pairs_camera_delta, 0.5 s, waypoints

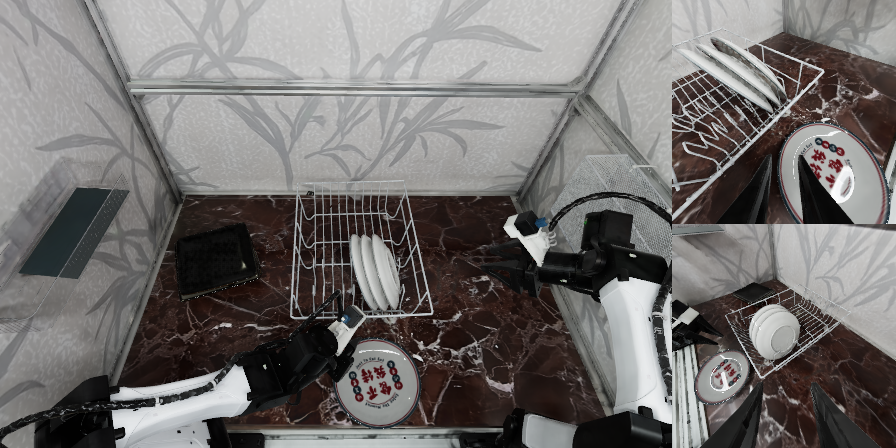R 308 70 710, -73 -7 68, 57 -62 54, 47. L 33 239 768, 61 -12 79, 68 58 -44, 28. Camera 882, 1 -64 -77

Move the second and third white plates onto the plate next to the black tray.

R: grip=-1 | L: position x=+1 y=-88 z=+17 rotation rx=-22.3 ry=+14.4 rz=-30.0 grip=+1
